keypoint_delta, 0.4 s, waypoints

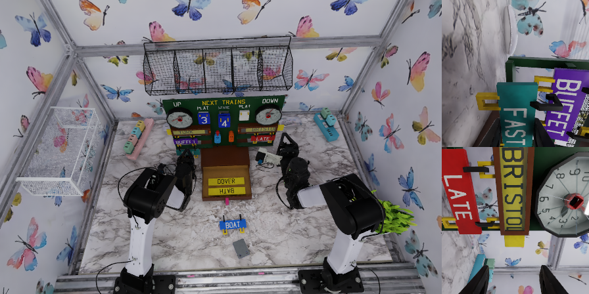R 223 774 562, -3 1 100, 1 -100 1, 55. L -161 884 574, -4 18 98, -1 -98 18, 31. Camera 945, -2 82 57, 100 2 0

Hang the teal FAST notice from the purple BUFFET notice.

R500500500500506500500497500 L496503506500518498499496500
